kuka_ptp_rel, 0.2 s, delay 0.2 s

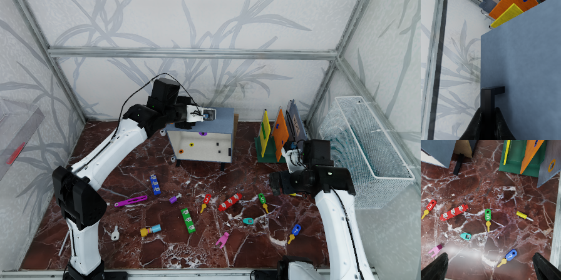R joints -5 60 66 -67 -8 -14, 248 -302 239, 51 10 -86, 18 -98 -1, 93. L joints -32 112 117 -34 12 71, 465 -23 336, 61 -62 -50, -61 2 -79, 14. Camera -151 -43 902, 65 -2 -76, -1 -100 2

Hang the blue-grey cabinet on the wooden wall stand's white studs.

L: PTP_REL {A1 0.12, A2 0.88, A3 0.43, A4 -0.89, A5 0.05, A6 0.28}
L: GRIP(0.0)
